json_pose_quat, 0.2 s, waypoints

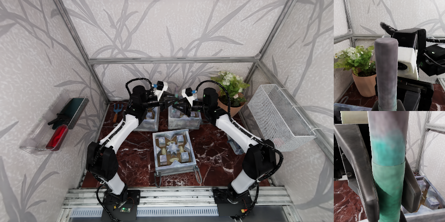R 381 5 347, 19 98 -9, 98 -19 1, 15. L 380 1 399, 16 -99 4, -99 -16 0, 15. Camera -109 45 896, 63 1 -78, -1 -100 -1
{"right": {"position": [0.381, 0.005, 0.347], "rotation": [0.427, -0.568, -0.472, -0.521], "gripper": 0.015}, "left": {"position": [0.380, 0.001, 0.399], "rotation": [0.468, 0.526, -0.448, 0.550], "gripper": 0.015}}

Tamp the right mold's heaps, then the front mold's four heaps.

{"right": {"position": [0.377, 0.004, 0.377], "rotation": [0.413, -0.532, -0.482, -0.561], "gripper": 0.000}, "left": {"position": [0.386, -0.002, 0.374], "rotation": [0.478, 0.558, -0.436, 0.519], "gripper": 0.039}}
